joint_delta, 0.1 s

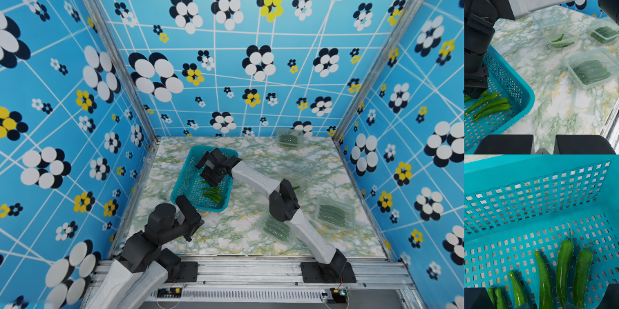R joints 48 152 143 -45 -10 -14, 393 166 36, 25 55 -80, 91 -42 0, 42. L joints -30 23 38 -48 17 11, 132 181 174, 55 -66 -52, -77 -64 -1, 0. Camera -123 60 875, 64 1 -77, 0 -100 -1

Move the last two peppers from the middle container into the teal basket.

R490396460493487504513
